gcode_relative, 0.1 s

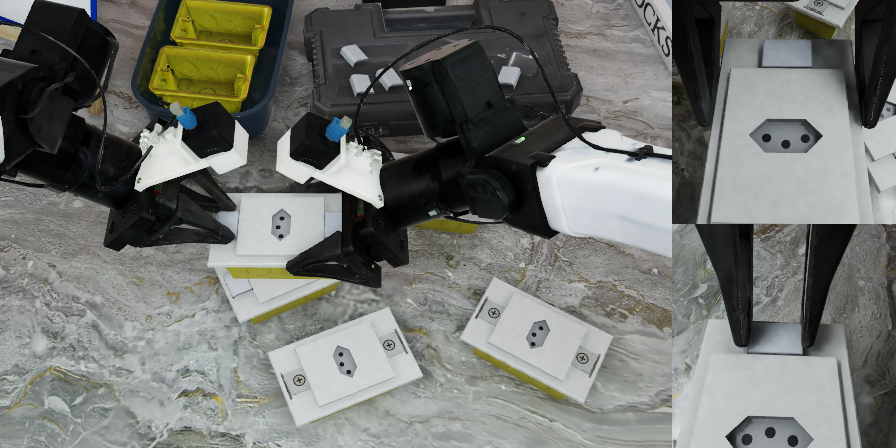R 270 27 145, 0 86 -52, 100 -1 -1, 77. L 271 99 154, -2 -77 -64, -100 2 0, 26. Camera -110 3 746, 54 -1 -84, -1 -100 1

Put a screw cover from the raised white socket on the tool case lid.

T1 G91 G1 X0.0 Y0.0 Z0.0 A0.0 B0.0 C0.0 S35.8
T2 G91 G1 X0.2 Y0.2 Z3.5 A0.7 B0.2 C0.2 S0.0
